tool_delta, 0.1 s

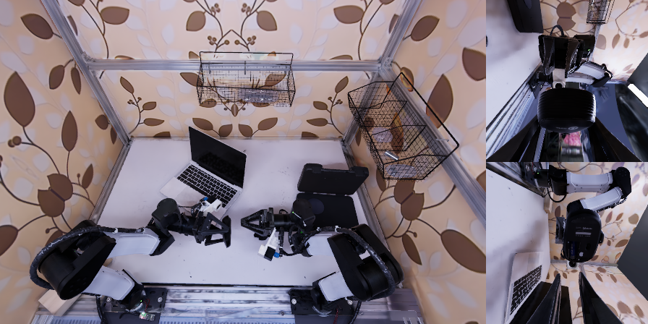R 1 713 327, -100 0 0, 0 -100 -8, 22. L -61 697 285, 97 1 -22, 2 -100 2, 57. Camera 888, -1 77 63, 100 1 0

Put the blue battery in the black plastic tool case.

R497507501498500496499 L500500500500500500459
